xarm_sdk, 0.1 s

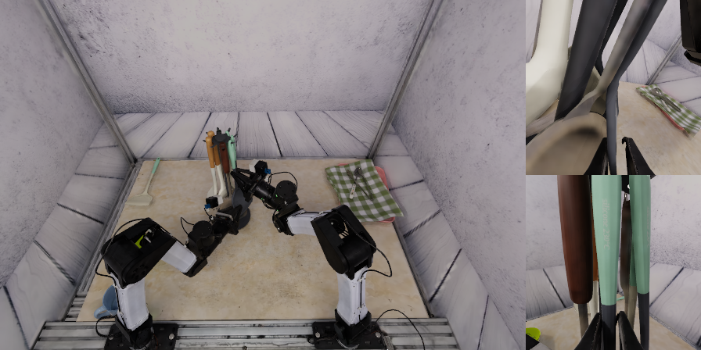R 414 30 275, 50 83 26, 86 -51 -1, 11. L 375 35 131, 85 -52 -3, -46 -78 42, 14. Camera -148 -54 891, 67 0 -74, -1 -100 0
right.set_servo_cartesian([413.9, 30.2, 274.6, -2.6, -74.6, -118.4])
right.set_gripper_position(102)
left.set_servo_cartesian([374.9, 35.2, 130.7, 93.8, -65.1, 55.1])
left.set_gripper_position(132)

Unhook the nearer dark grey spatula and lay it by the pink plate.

right.set_servo_cartesian([414.2, 29.9, 274.9, -2.8, -74.6, -118.3])
right.set_gripper_position(0)
left.set_servo_cartesian([375.1, 36.4, 131.0, 93.8, -65.0, 55.7])
left.set_gripper_position(0)
